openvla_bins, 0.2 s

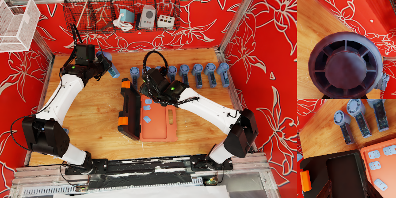R -10 -45 808, -38 -12 92, 80 46 39, 48. L -199 -169 835, 27 -30 91, 72 -57 -40, 29. Camera 888, 0 -47 -88

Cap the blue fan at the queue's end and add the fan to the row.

137 130 143 114 141 108 130 131 126 146 113 123 149 0
